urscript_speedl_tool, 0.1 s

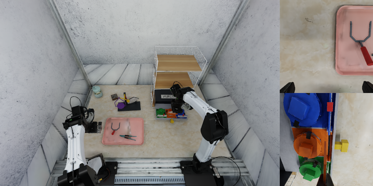R 256 763 482, -3 100 8, -3 8 -100, 3. L -310 734 331, 1 95 31, 100 -1 1, 93. Camera 890, 0 75 66, 100 0 0

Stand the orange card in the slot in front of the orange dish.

speedl(in_tool([-0.002, -0.001, 0.027, -0.09, 0.02, -0.02]), a=5) # right
rq_move(255) # right
speedl(in_tool([0.000, 0.000, 0.000, 0.00, 0.00, 0.00]), a=5) # left
rq_move(0) # left
